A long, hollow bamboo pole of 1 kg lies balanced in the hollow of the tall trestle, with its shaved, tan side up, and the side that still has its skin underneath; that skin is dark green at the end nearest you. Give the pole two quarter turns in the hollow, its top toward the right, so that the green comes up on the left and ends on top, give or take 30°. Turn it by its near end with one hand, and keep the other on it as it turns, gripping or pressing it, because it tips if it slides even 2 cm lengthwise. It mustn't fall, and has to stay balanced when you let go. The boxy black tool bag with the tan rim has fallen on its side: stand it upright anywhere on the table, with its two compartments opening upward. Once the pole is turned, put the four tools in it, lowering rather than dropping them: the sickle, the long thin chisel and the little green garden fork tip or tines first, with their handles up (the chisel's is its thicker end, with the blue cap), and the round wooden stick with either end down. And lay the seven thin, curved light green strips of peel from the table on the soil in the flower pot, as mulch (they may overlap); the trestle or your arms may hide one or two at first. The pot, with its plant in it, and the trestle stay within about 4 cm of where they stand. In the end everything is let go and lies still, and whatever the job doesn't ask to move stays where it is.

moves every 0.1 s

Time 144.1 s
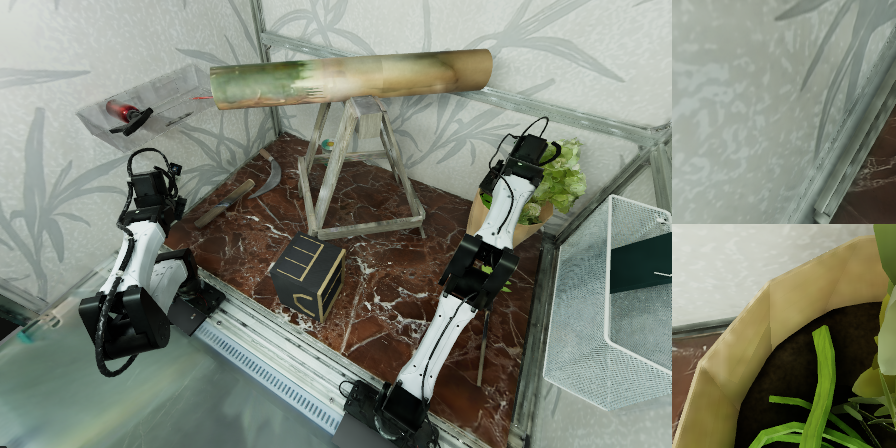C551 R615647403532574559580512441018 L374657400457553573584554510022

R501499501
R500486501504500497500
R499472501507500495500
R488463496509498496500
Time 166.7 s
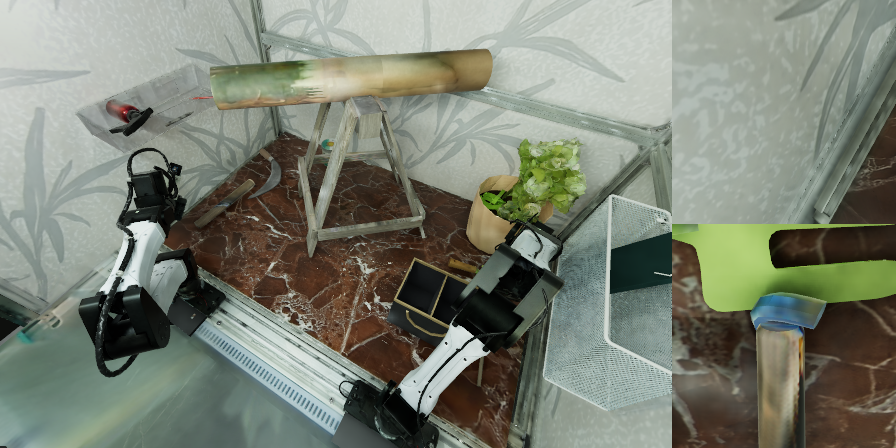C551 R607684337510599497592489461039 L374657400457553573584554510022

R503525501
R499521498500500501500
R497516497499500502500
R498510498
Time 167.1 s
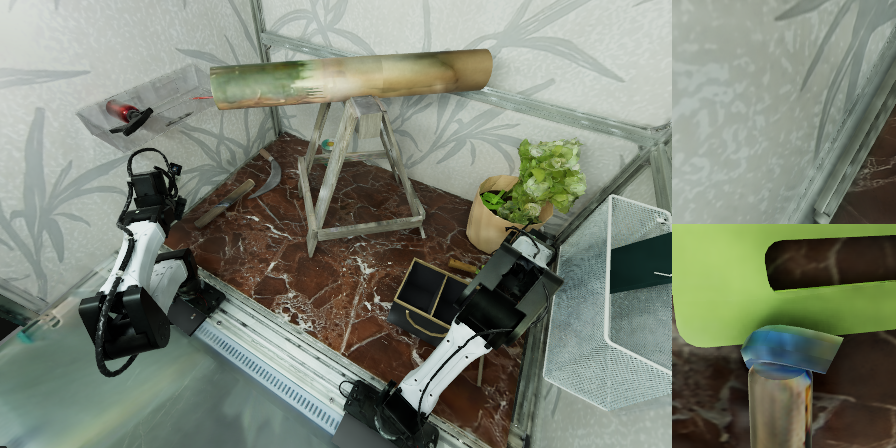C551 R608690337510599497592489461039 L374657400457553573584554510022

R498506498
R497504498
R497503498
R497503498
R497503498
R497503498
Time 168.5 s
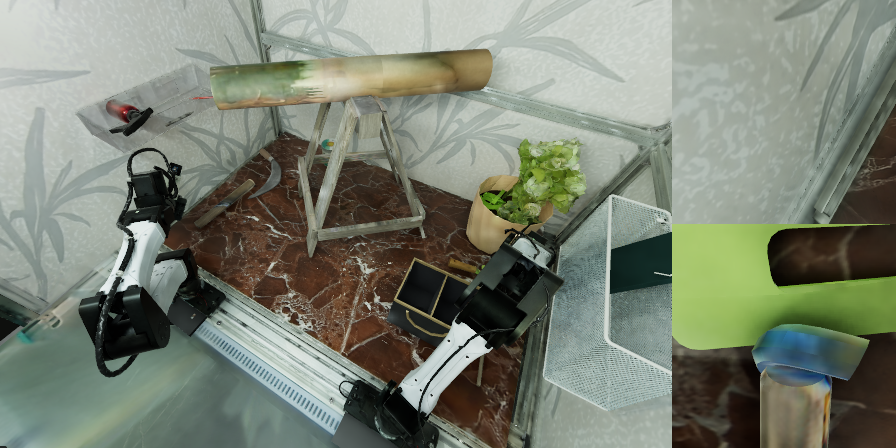C551 R607691337509600496592490461020 L374657400457553573584554510022

R500500499500500500481
R500499500
R500500500
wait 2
R502492500500502497490
R504485500499503495490
R507478504501504491490
R512472507502506487490
R514466509503507483490
R515460513505507481490
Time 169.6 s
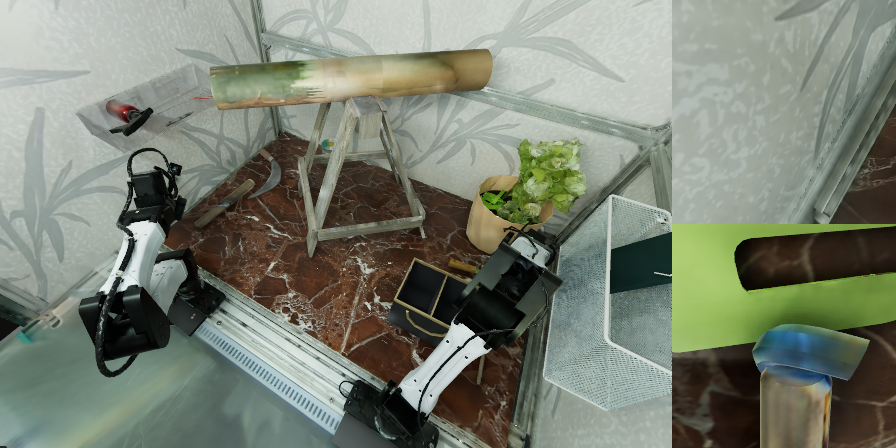C551 R608690337514599495590485459020 L374657400457553573584554510022

R515456514507507480490
R515454514508507479490
R515452513509507479490
R514449513510507479490
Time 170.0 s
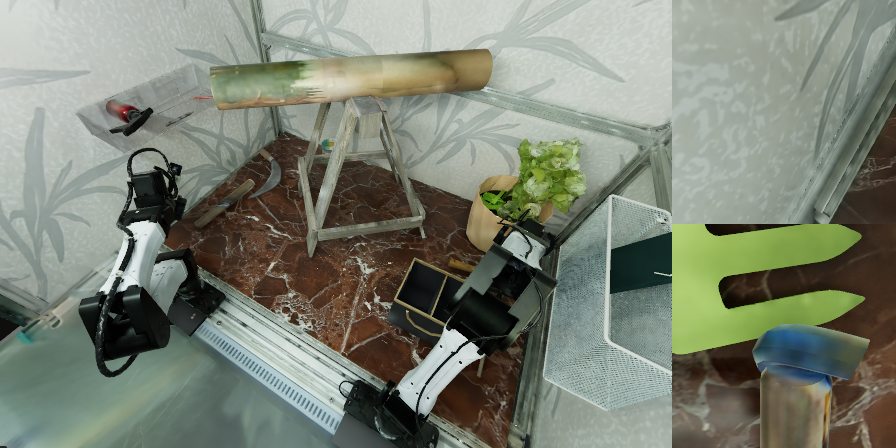C551 R610681339529596499585474454020 L374657400457553573584554510022

R512446513512507480490
R511443512513507480490
R509435510515506480490
R506427509517504479490
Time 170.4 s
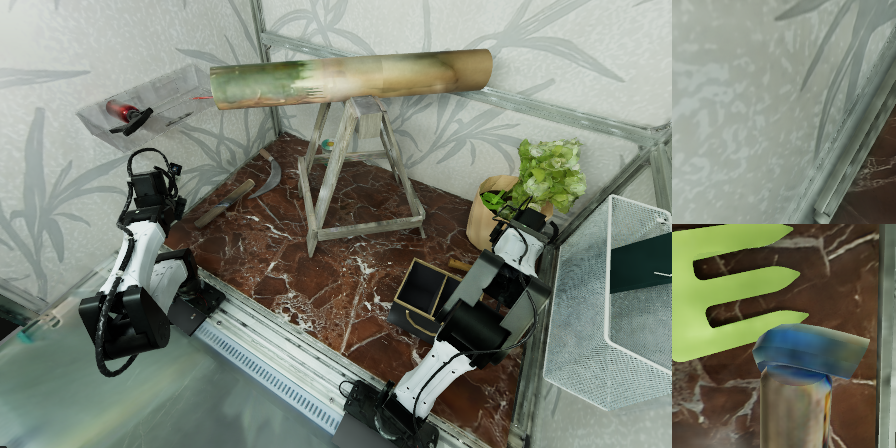C551 R611671341540591506580468449020 L374657400457553573584554510022

R502421506518502481490
R498418503518499482490
R494419500518497484490
R490422497518495485490
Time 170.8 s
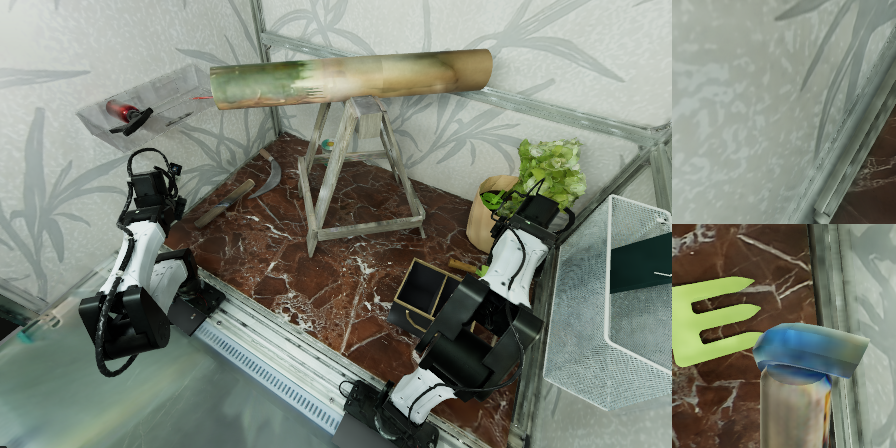C551 R610652340552583519576465445020 L374657400457553573584554510022

R485423495518493486490
R482423493519492486490
R479422491520492486490
R477422490521492486490
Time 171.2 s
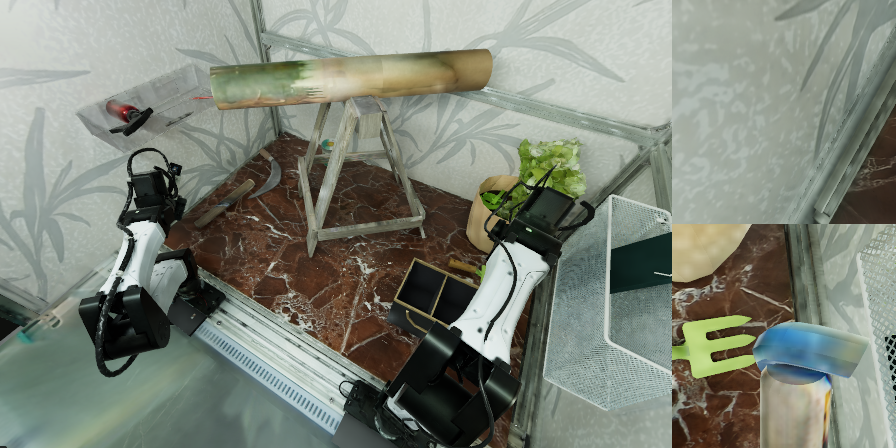C551 R603630337559571537576466444020 L374657400457553573584554510022

R477423489523495485490
R477424488525497485490
R480428491528501486490
R483428495531503486490
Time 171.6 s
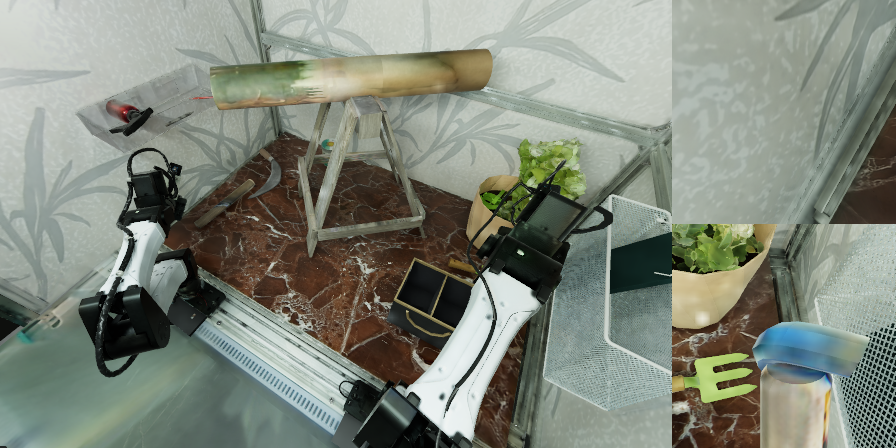C551 R596613331565557550574469440020 L374657400457553573584554510022

R487432498533505488490
R488435500535506489490
R490439500536507490490
R492440499537508491490
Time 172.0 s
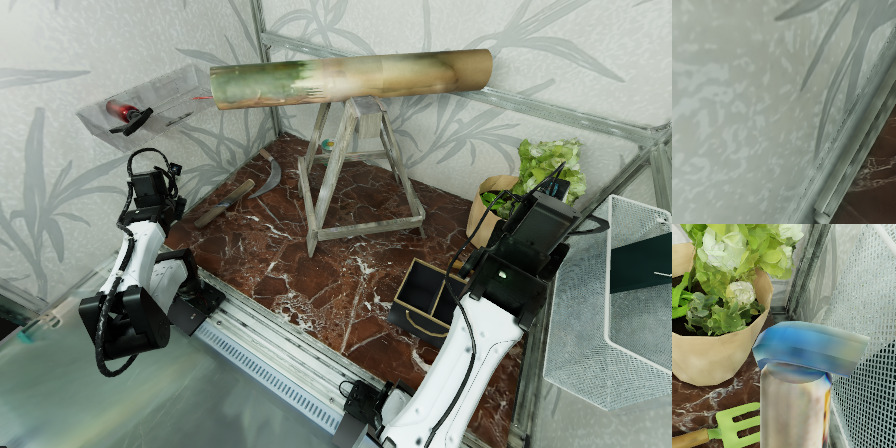C551 R591604330569541559570480432020 L374657400457553573584554510022

R494443498537508492490
R495445497537508493490
R495454496534507493490
R495462496531506493490
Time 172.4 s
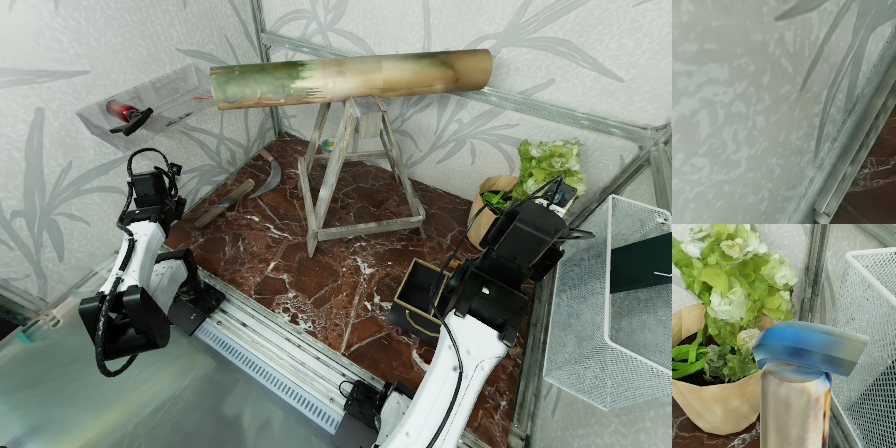C551 R589600331573527563566495425020 L374657400457553573584554510022

R495473496524505494490
R496481496517503495490
R498475496514503494490
R499469496514502494490
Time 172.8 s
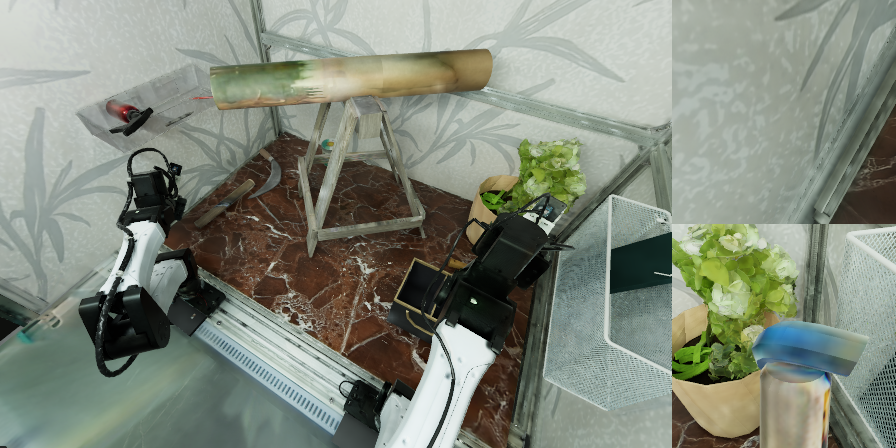C551 R588605330574525563565499424020 L374657400457553573584554510022

R499464496514502493490
R499463496514502493490
R498465496514502494490
R498466496513502494490
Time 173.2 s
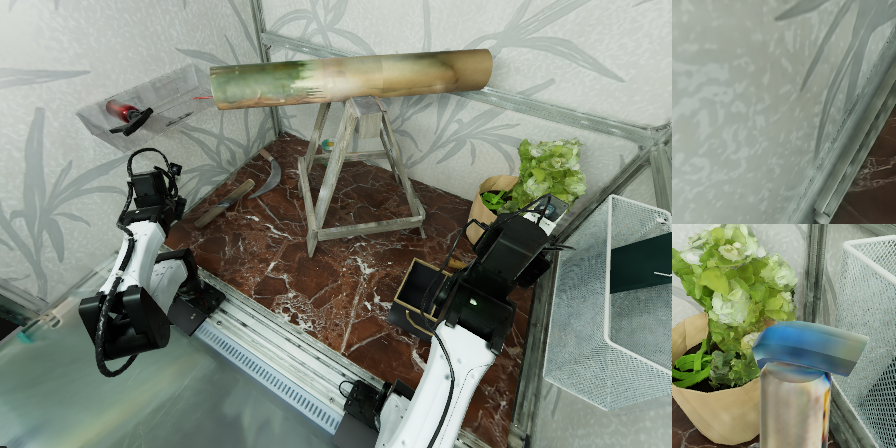C551 R588603330574522563565501424020 L374657400457553573584554510022

R498468496512502494490
R499475498509501495490
R501482499506501497490
R501489500503500498490
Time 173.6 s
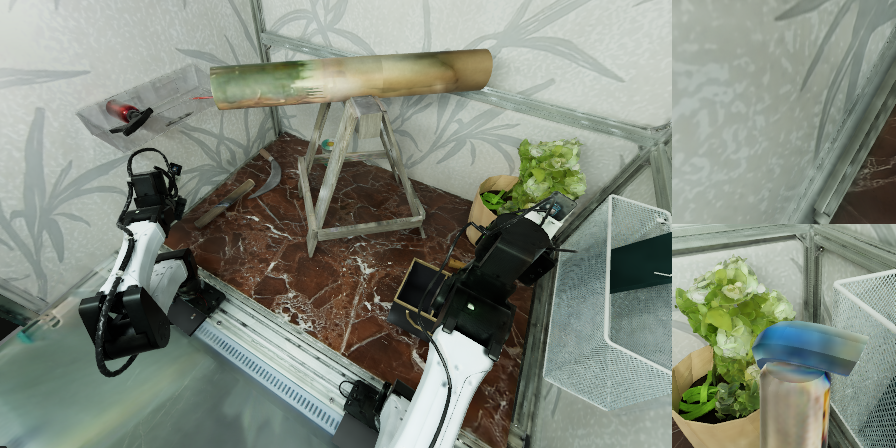C551 R588598330576514564564504423020 L374657400457553573584554510022

R500493500
R500496500
hold
hold
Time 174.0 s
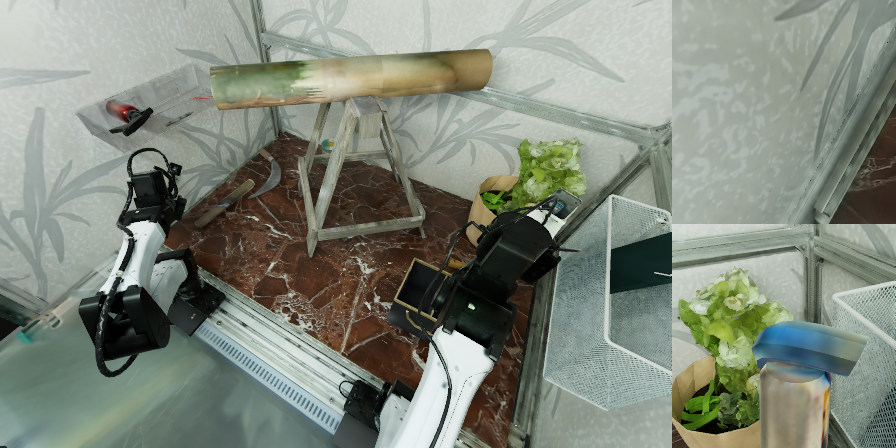C551 R588595329576512564564505423020 L374657400457553573584554510022

R500502501
R500503501
R500503501
R500503501
R500503501
R500502501
R500503501
R500502501
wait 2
R501508501501500499490
R502515502503500498490
R503528503503500498490
R504536503503499498490
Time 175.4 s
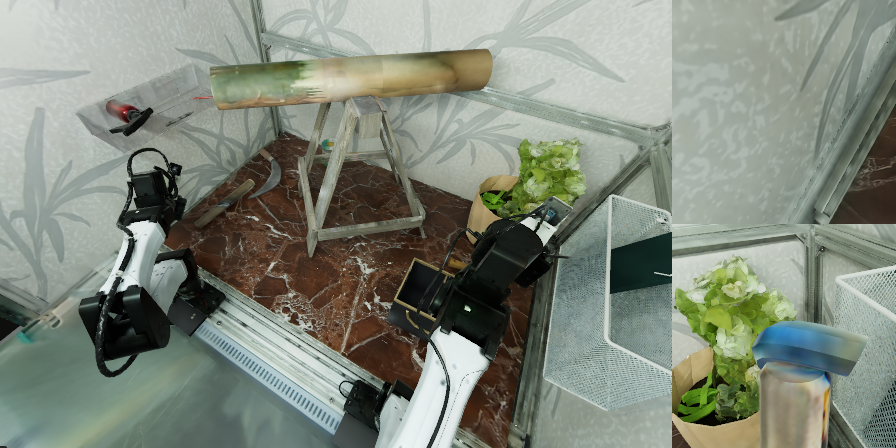C551 R588600330576512564564505423020 L374657400457553573584554510022

R504537502504499497490
R504534501505499497490
R503530501505499496490
R503526501505500496490
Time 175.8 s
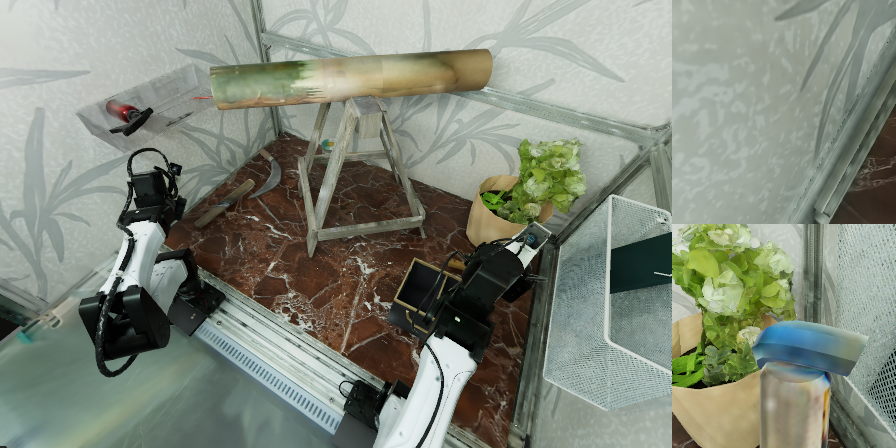C551 R590617331576515564564505423020 L374657400457553573584554510022

R503523501505500496490
R503522501505500497490
R503520500504500497490
R503521500503500498490
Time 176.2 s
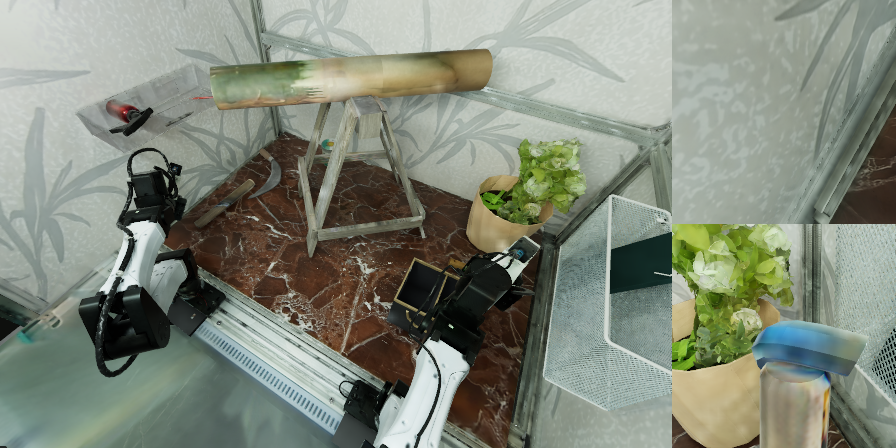C551 R591626331576513563563505423020 L374657400457553573584554510022

R502520500501500499490
R502520500500500500490
R501514499
R501510498
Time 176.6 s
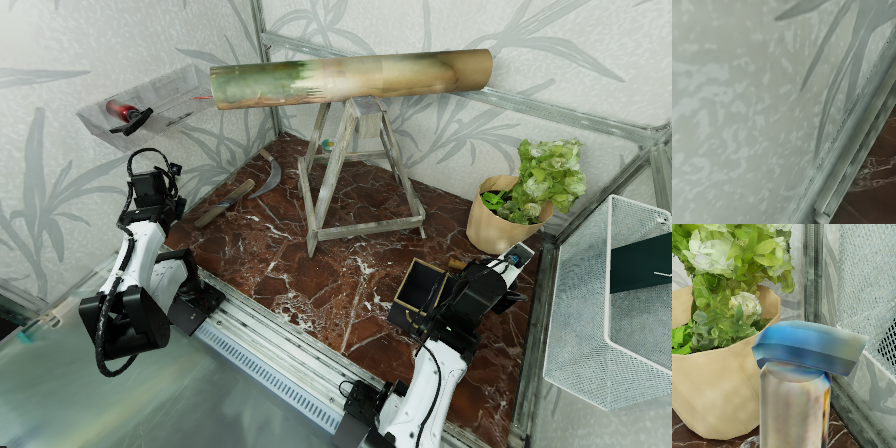C551 R591631331576514564564505423020 L374657400457553573584554510022

R500506498
R501505498
R501505498
R500505498
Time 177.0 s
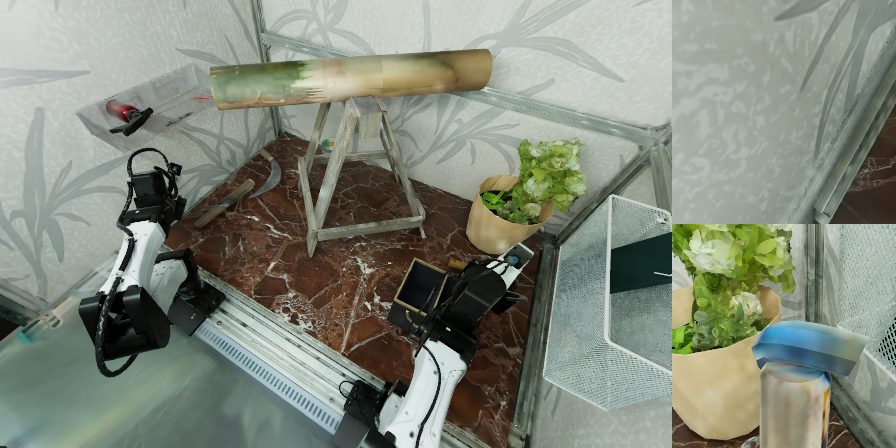C551 R591631331576513564564505423020 L374657400457553573584554510022

R500505498
R500504498
R501502499
hold
